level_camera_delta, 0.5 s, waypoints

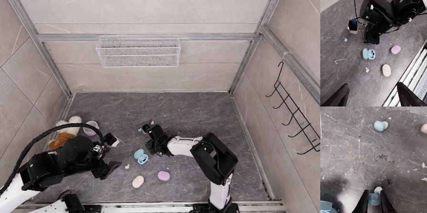R -47 863 448, -37 82 44, 78 2 63, 18. L -181 633 272, 53 71 46, 66 0 -76, 75. Camera 891, 0 77 64, 100 0 0

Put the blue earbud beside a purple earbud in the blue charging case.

R489467457442568487496 L500500500500500500501
